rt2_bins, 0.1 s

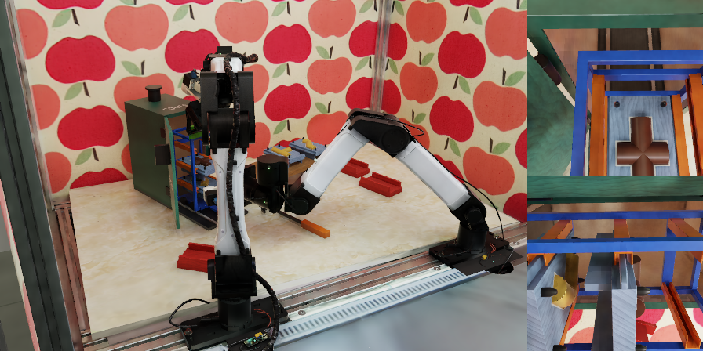R 393 171 127, 95 32 -1, 0 1 100, 36. L 450 215 249, 66 23 -71, 33 -94 0, 46. Camera -699 577 632, 83 -40 -40, -43 -90 0

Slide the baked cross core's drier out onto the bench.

0 128 128 128 128 128 128 153 128 128 128 128 128 128 173
